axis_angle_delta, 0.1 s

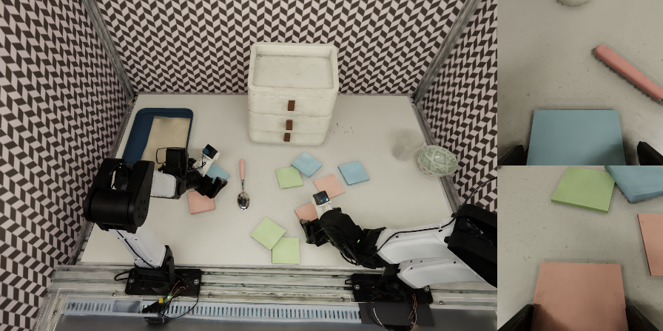R 195 -117 13, 70 35 -62, 45 -89 0, 75. L 339 200 16, 56 -50 -65, -64 -76 4, 93. Camera -198 47 859, 57 4 -82, 3 -100 -2

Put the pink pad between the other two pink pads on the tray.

right position: -0.1 -0.1 1.3; rotation: -0.80 0.53 -0.28 0.5; gripper: 3.4
left rotation: 0.16 0.99 -0.04 0.1; gripper: 9.3
